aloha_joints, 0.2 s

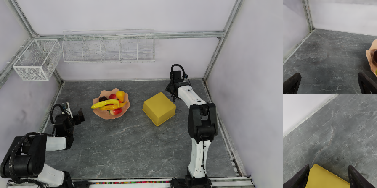R joints 6 118 94 -30 12 40, 533 -286 121, 59 -14 -80, -54 -81 -25, 67. L joints 3 89 22 49 -9 -3, 392 353 111, 93 21 -31, 22 -98 0, 97. Camera -116 -58 892, 63 -1 -77, -2 -100 -1
[0.056, 1.556, 0.381, 0.859, -0.154, -0.053, 1.00, 0.105, 2.053, 1.641, -0.526, 0.207, 0.695, 0.69]

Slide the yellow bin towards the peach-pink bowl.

[0.056, 1.556, 0.381, 0.859, -0.154, -0.053, 1.00, 0.121, 2.190, 1.849, -0.768, 0.216, 0.834, 0.68]
